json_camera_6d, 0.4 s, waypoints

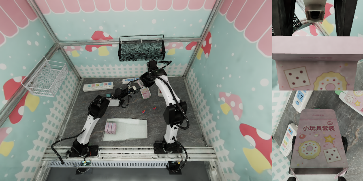R 49 -66 887, -41 15 90, 55 82 12, 44. L 27 -59 955, 84 -54 -8, 54 83 13, 65. Camera 922, -2 -60 -80
{"right": {"position": [0.049, -0.066, 0.887], "rotation": [0.721, -0.548, 0.423, 0.555, 0.823, 0.120], "gripper": 0.044}, "left": {"position": [0.027, -0.059, 0.955], "rotation": [0.009, 0.152, -0.988, 0.541, 0.830, 0.133], "gripper": 0.065}}

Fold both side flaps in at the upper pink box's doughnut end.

{"right": {"position": [0.047, -0.056, 0.914], "rotation": [0.722, -0.536, 0.438, 0.559, 0.825, 0.088], "gripper": 0.044}, "left": {"position": [0.027, -0.058, 0.955], "rotation": [0.007, 0.161, -0.987, 0.550, 0.824, 0.138], "gripper": 0.060}}
